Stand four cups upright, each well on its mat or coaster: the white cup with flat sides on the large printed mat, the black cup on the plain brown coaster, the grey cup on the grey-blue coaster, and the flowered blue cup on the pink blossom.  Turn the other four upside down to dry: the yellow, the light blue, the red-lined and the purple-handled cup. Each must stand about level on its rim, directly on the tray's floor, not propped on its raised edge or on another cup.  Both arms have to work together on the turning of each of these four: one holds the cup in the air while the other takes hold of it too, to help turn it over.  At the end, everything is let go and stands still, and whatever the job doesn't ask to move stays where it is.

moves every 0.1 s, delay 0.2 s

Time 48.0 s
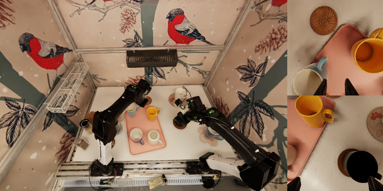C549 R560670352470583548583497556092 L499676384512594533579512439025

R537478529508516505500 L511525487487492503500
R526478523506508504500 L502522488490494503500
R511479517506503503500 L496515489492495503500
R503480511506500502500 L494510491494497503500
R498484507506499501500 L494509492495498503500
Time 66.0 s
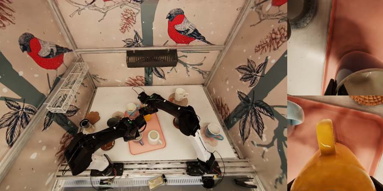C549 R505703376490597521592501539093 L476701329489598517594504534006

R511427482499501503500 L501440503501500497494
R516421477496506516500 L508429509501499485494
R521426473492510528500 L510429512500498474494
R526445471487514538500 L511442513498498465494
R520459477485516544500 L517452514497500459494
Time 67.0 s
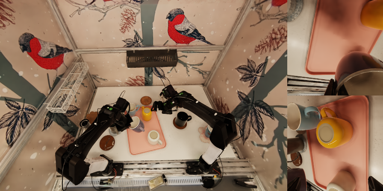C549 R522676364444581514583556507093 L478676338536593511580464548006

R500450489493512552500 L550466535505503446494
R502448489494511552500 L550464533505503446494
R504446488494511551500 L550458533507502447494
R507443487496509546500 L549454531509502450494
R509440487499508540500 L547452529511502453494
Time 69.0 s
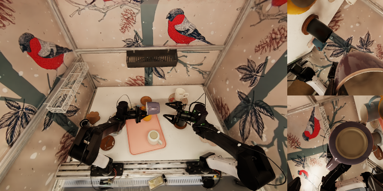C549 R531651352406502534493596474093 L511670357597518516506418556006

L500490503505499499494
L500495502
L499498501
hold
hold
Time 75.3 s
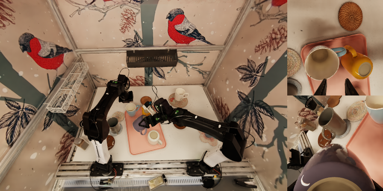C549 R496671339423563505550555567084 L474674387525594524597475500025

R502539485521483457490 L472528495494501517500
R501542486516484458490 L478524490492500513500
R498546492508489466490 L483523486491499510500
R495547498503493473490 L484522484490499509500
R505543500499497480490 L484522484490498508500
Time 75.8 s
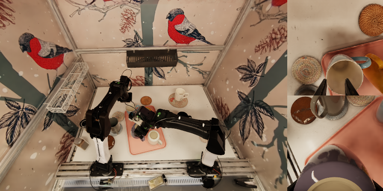C549 R489681331456589513545510589084 L468679391507596529600494496025

R512536499498499484490 L485522483489498508500
R515523496498500488490 L487520484490499507500
R513514496498500491490 L490514486492499505500
R512512496498500492490 L493507489495499503500
R511512495498500493490 L496501494
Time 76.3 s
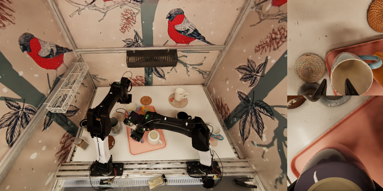C549 R487692332471595512542502591084 L465683389501597523600500497025

R511512496498500493490 L498498498
R511512496498500493490 L499498500
R510511496498500493490 L500498500
R508509496498500495490 L501498501
R505504497499500497490 L501498501
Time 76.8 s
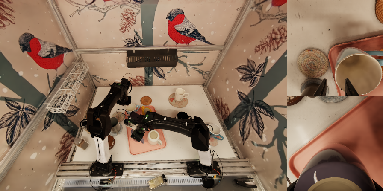C549 R488694331473596511542501591084 L464685387498598520600502497025

R502500499 L501498501
L501498501
L502498501
L501498501
L501498501
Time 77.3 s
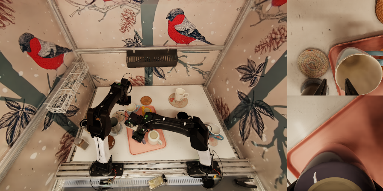C549 R490696331477597510542501591084 L464685387498598520600502497025

R496504500500500502490 L502507502
R491508501499499504490 L502516504
R492514501499500504490 L502526504
R495521501 L503531505
R500524499498500500490 L503527505
R502523498 L503522506
R501517498498500500490 L503513506
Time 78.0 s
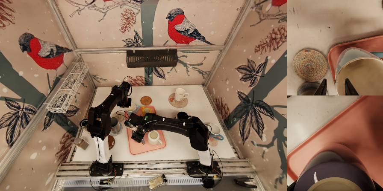C549 R489698331475596511542501591084 L463692386498598518600503497025

R501513499498500500490 L503507506
R499509499 L503503505
R499508500 L502502503
R499508499 L502502502
R499508499 L502503501
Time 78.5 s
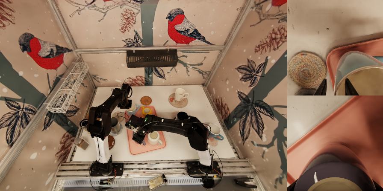C549 R490702331477597510542501591084 L463696387499598520600502497025

R500508499 L501502500500500500474
R500508499 L501503500499500500474
R500507499498500500514 L500502499499500500488
R500504500498500500510 L500500499499500500495
R500500500499500500510 L500491499499500500495
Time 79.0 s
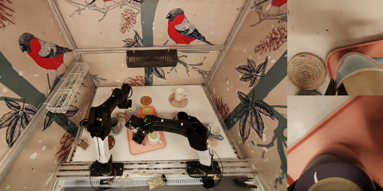C549 R489703330477597510542501591084 L464696387499598521600502497005

R502499499 L500481499499500500495
R505489498 L500460499
R508479498 L501439501
R516457497499501500500 L506425499501499494495
R522436497499501502500 L510423492499498489495
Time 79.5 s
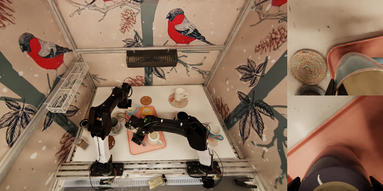C549 R489703330476597509542502591093 L463692386498598518600502497005

R532430502496506514500 L520442478493495478495
R539433509493512524500 L528460468488493468495
R543451512490517532500 L535478463485491460495
R535466512487519536500 L541478464486491455495
R521474509486518540500 L546475466490490451495
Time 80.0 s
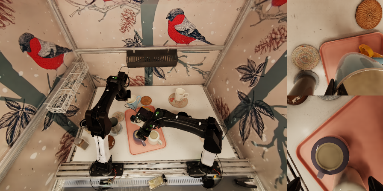C549 R499684332462592508547512587093 L468671385515597517599484503005

R513471511487518544500 L550467472494490449495
R510466513489518546500 L552463477498489447495
R510461514490518547500 L553461483499489446495
R510458516491517547500 L551462486500490447495
R512457516491516547500 L549459490501491448495
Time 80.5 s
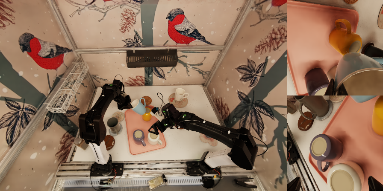C549 R514680336429569510556548567093 L480675371557582504578444528005

R513457517492516547500 L546456493503492450495
R515455517493516546500 L544452494505493451495
R518451518494516546500 L544448494507496454495
R522447519495516546500 L544445493509498457495
R525445520498514541500 L543443493511501463495
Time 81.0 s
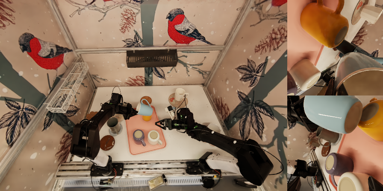C549 R523675342409531526540581543093 L492679363585550513537423552005

R527447520499512536500 L542444489513502467495
R521452517502508526500 L538445488514503473495
R515460514503505518500 L533446490516504478495
R507472507503502511500 L521448498517503484495
R504482504502501507500 L511454505518502488495
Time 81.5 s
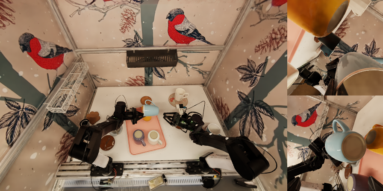C549 R532664350410497543511594531093 L505678358595526518511420559005

R502486503503501505500 L505463506516501491495
R502488503503501503500 L503468504515501493495
R502490503503501502500 L503472503514502494495
R502491503502501502500 L503474502513502495495
R502491504502501502500 L502476502513502496495
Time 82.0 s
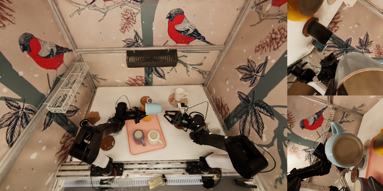C549 R533661351410491543506595531093 L509672358597517518504417556005

R501491503502501502500 L502479501511502496495
R501493502 L502481501510502497495
R500495502 L502483500508502497495
R500498501 L501487500506501498495
L501490500504501499495
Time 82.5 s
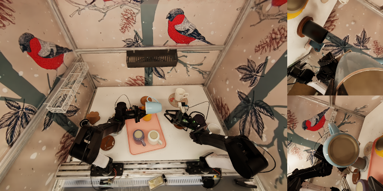C549 R533659352410489543504595532093 L509669359597513519502413550005

L500494501
L500496500
hold
hold
L500503500
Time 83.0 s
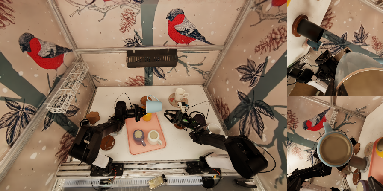C549 R533658352410489543504594533093 L509665359598511518501411545005

L500504500
L500504501
L500504501
L500503500
L500503501
L500502501
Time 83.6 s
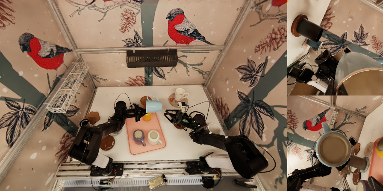C549 R533658352410489543504594533093 L509665359598510518501411545005

hold
hold
hold
hold
R492501502499498499500
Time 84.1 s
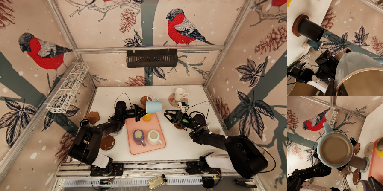C549 R533658352410489543504594533093 L509666359598511518502411546005

R483502503499495499500
R475501508498494499500
R469501510498493499500
R469496513500493500500
R470494517501494500500
R476494517501496500500
R480494513502497500500
